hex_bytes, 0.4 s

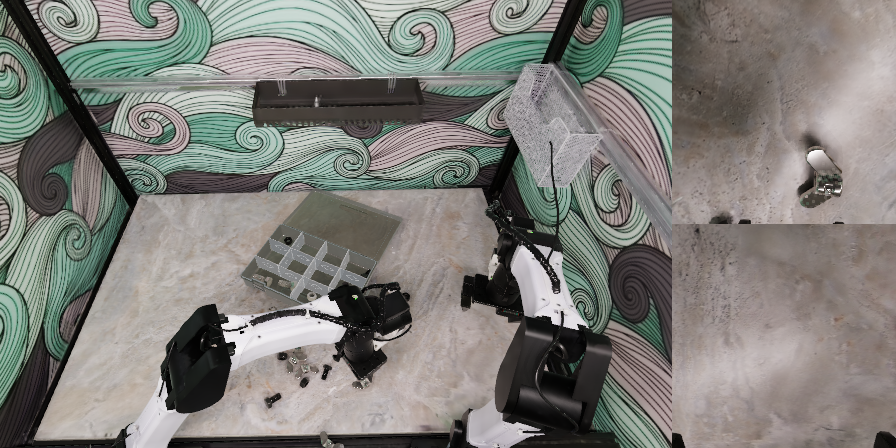R 314 763 394, 0 100 4, 96 1 -29, 93. L 40 819 307, 8 100 4, 57 -2 -82, 41. Camera 881, -1 76 65, 100 2 0

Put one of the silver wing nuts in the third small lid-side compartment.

8098017FD8038088060007F88AD82E7F97FC8638E1
